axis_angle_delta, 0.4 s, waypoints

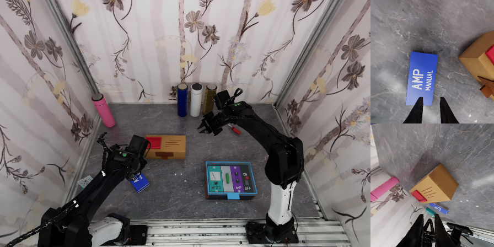R 409 -29 179, 16 61 -78, -68 -50 -53, 16. L 246 272 115, 35 17 -92, 72 -68 15, 24. Camera -116 62 882, 62 -2 -78, -1 -100 1

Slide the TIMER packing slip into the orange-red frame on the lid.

right position: 0.7 0.9 0.6; rotation: 0.75 0.24 -0.62 4.1; gripper: 1.6
left position: -4.9 8.2 2.6; rotation: -0.29 0.17 0.94 36.5; gripper: 2.4
